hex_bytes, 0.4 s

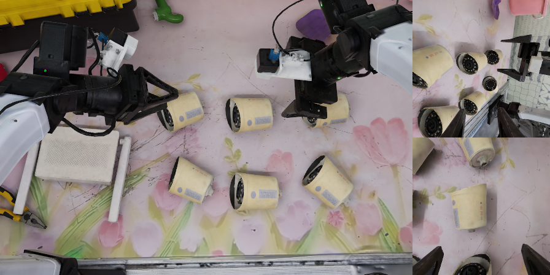R 94 760 355, -54 84 3, -1 -4 100, 93. L -118 696 313, 80 58 17, 58 -81 5, 39. Camera 861, -6 94 33, 100 7 0

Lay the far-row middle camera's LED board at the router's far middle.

8018067F87EC8077FD0008047F87F980C81080095E
